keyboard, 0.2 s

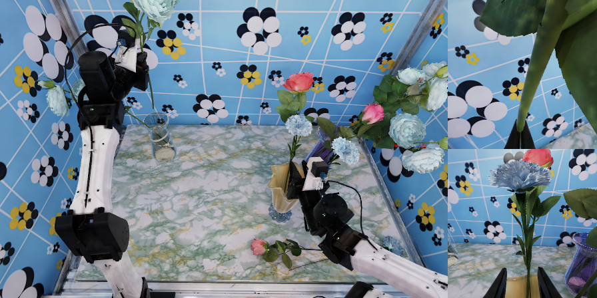R 217 595 438, -13 -6 99, 99 6 14, 33. L -219 374 645, 30 -4 95, 92 26 -28, 2. Camera 888, 0 77 64, 100 0 0

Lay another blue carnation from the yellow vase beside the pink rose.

L> a1 r8 s1 x2
